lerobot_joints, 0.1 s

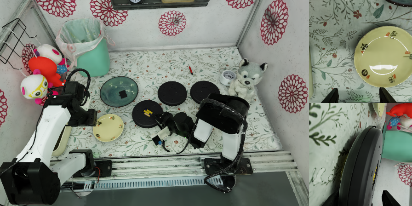R joints 53 109 16 68 0 -89, 225 0 33, 55 75 -37, 22 30 93, 54. L joints -1 57 45 -66 0 -2, 177 303 115, 22 1 -98, 0 -100 0, 54. Camera -198 -1 832, 55 1 -84, -1 -100 -2
{"right_j1.pos": 53.4, "right_j2.pos": 109.0, "right_j3.pos": 16.3, "right_j4.pos": 68.4, "right_j5.pos": -0.2, "right_j6.pos": -89.2, "right_grip.pos": 59, "left_j1.pos": -1.3, "left_j2.pos": 56.7, "left_j3.pos": 44.9, "left_j4.pos": -66.1, "left_j5.pos": -0.5, "left_j6.pos": -1.6, "left_grip.pos": 59}

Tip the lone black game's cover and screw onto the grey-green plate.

{"right_j1.pos": 53.4, "right_j2.pos": 109.1, "right_j3.pos": 16.3, "right_j4.pos": 68.7, "right_j5.pos": -0.2, "right_j6.pos": -89.2, "right_grip.pos": 60, "left_j1.pos": -6.1, "left_j2.pos": 68.4, "left_j3.pos": 51.5, "left_j4.pos": -62.4, "left_j5.pos": -0.4, "left_j6.pos": -8.5, "left_grip.pos": 61}
